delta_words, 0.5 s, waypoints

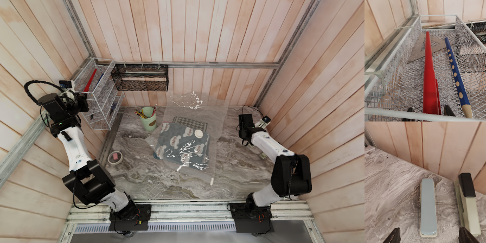R 457 717 503, 73 54 42, 50 0 -86, 59. L -484 481 551, -11 15 98, 99 10 10, 29. Camera 881, 1 78 63, 100 -1 0

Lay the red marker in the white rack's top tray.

R right 1 up 1 tipaway 0 open 1 L right 16 up 6 near 68 tipaway 0 open 1
